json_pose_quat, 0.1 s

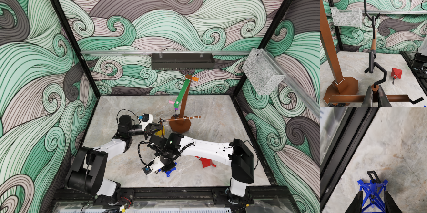R 117 64 100, -12 22 -97, 85 53 1, 32. L 281 64 229, 13 -99 -1, -99 -13 0, 10. Camera -135 75 876, 65 -1 -76, -1 -100 1
{"right": {"position": [0.117, 0.064, 0.100], "rotation": [0.108, -0.480, -0.868, -0.068], "gripper": 0.032}, "left": {"position": [0.281, 0.064, 0.229], "rotation": [0.463, 0.536, -0.468, 0.528], "gripper": 0.010}}

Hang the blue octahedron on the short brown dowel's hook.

{"right": {"position": [0.117, 0.065, 0.080], "rotation": [0.108, -0.491, -0.862, -0.062]}, "left": {"position": [0.279, 0.063, 0.229], "rotation": [0.465, 0.534, -0.471, 0.526], "gripper": 0.000}}
